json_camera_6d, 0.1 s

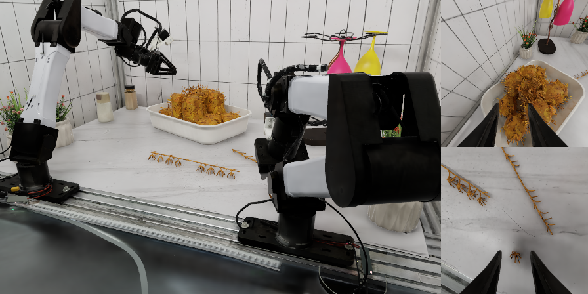R 119 61 726, -5 62 78, 100 -3 9, 43. L -169 -271 1153, 87 33 37, 19 47 -86, 42. Camera 385, -1 -93 -37
{"right": {"position": [0.119, 0.061, 0.726], "rotation": [-0.075, -0.785, 0.615, 0.996, -0.028, 0.086], "gripper": 0.043}, "left": {"position": [-0.169, -0.271, 1.153], "rotation": [0.462, -0.815, -0.349, 0.188, 0.474, -0.860], "gripper": 0.042}}

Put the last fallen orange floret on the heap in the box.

{"right": {"position": [0.118, 0.073, 0.720], "rotation": [-0.092, -0.763, 0.640, 0.994, -0.036, 0.100], "gripper": 0.044}, "left": {"position": [-0.169, -0.271, 1.153], "rotation": [0.462, -0.815, -0.350, 0.188, 0.475, -0.860], "gripper": 0.042}}
